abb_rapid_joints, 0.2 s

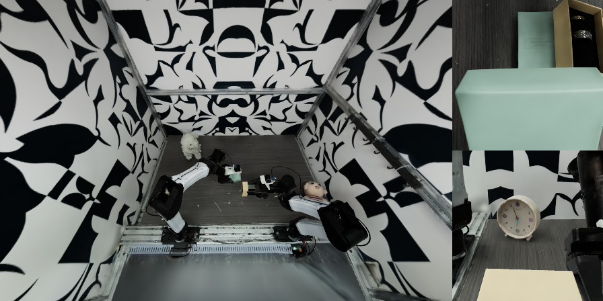R joints 22 73 15 61 -67 4, 183 -61 202, 0 100 0, 100 0 0, 46. L joints -31 96 68 -33 33 52, 282 22 118, 2 -66 -75, -100 2 -5, 50. Camera -120 66 893, 62 -1 -78, -1 -100 1
T_ROB_R: MoveAbsJ [22.3,73.0,15.2,60.8,-67.3,4.1], vmax, fine, tool0;
T_ROB_R: g_MoveTo 46.3;
T_ROB_L: MoveAbsJ [-31.0,96.5,67.6,-32.9,33.1,51.7], vmax, fine, tool0;
T_ROB_L: g_MoveTo 50.2;

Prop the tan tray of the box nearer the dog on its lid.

T_ROB_R: MoveAbsJ [22.3,72.4,14.5,60.8,-67.2,4.3], vmax, fine, tool0;
T_ROB_R: g_MoveTo 44.1;
T_ROB_L: MoveAbsJ [-38.9,107.1,79.6,-53.1,9.0,49.3], vmax, fine, tool0;
T_ROB_L: g_MoveTo 48.9;
